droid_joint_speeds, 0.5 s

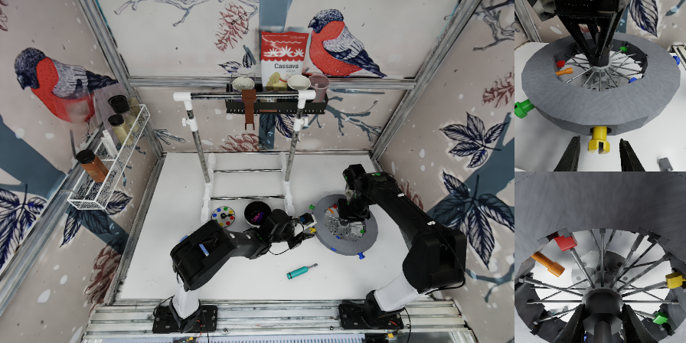R joints 9 95 78 -72 1 17, 297 -261 130, 2 0 -100, -15 -99 -1, 32. L joints -52 109 50 37 23 12, 261 -123 110, 23 -91 -35, -97 -23 -4, 33. Camera -93 87 894, 63 -2 -77, -1 -100 1

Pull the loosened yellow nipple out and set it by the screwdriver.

[0.00, 0.00, 0.00, 0.00, 0.00, 0.00, 1.00, -0.01, 0.01, 0.01, -0.01, -0.01, 0.00, 0.66]
